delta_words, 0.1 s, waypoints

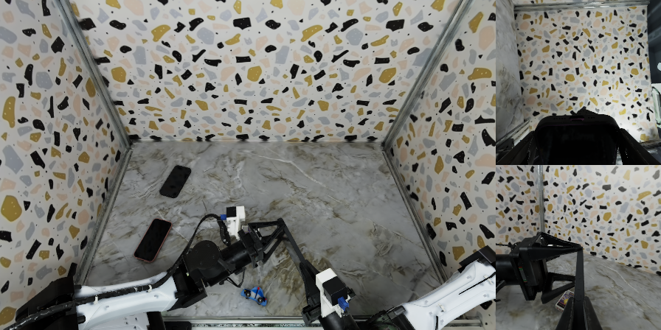R 130 574 212, -40 -1 91, 91 -11 40, 9. L 80 602 307, 87 -12 48, -8 -99 -10, 74. Camera 889, 1 76 65, 100 -1 0

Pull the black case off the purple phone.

R left 9 down 7 near 11 tipnear 1 ccw 4 tipleft 1 close 9 L right 10 down 4 away 6 tipnear 1 cw 1 tipleft 1 close 10
